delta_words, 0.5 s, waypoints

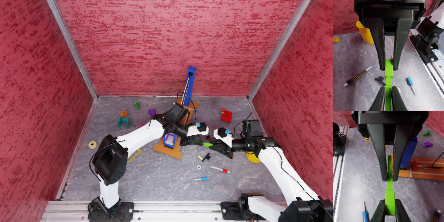R 220 688 361, -83 51 23, 26 -1 96, 12. L 166 683 376, 83 50 -23, -26 -1 -97, 9. Camera 893, 1 77 64, 100 -1 0

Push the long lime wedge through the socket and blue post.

R near 1 tipaway 0 close 12 L left 11 up 7 away 3 tipaway 0 open 10
